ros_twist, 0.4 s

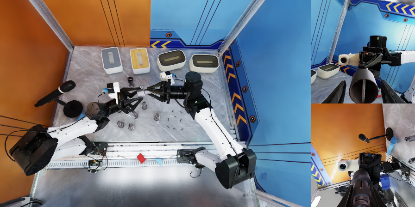R 262 -17 313, -2 99 -11, -19 -11 -97, 26. L 244 31 307, 40 -85 34, -90 -29 32, 55. Camera 15 -35 849, 34 -2 -94, 9 -99 5

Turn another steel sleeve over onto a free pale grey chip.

right_twist: {linear: {x: 0.000, y: 0.000, z: 0.000}, angular: {x: 0.00, y: 0.00, z: 0.00}}
right_gripper: {position: 0.012}
left_twist: {linear: {x: 0.000, y: 0.001, z: -0.001}, angular: {x: 0.01, y: 0.01, z: -0.01}}
left_gripper: {position: 0.054}
